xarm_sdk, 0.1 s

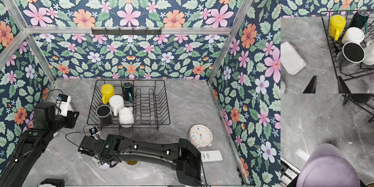R 153 104 146, 34 28 -90, 57 -82 -4, 68. L 317 256 218, 78 -22 -58, -21 -97 8, 35. Camera -115 -57 900, 63 -1 -78, -1 -100 1
right.set_servo_cartesian([152.5, 103.6, 145.9, -177.6, -25.7, 33.7])
right.set_gripper_position(605)
left.set_servo_cartesian([317.4, 256.4, 217.6, 172.0, -53.8, -5.7])
left.set_gripper_position(308)

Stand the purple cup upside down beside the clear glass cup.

right.set_servo_cartesian([144.9, 95.1, 134.1, -180.6, -23.6, 35.4])
right.set_gripper_position(246)
left.set_servo_cartesian([319.9, 269.2, 216.1, 179.4, -52.6, -9.8])
left.set_gripper_position(307)
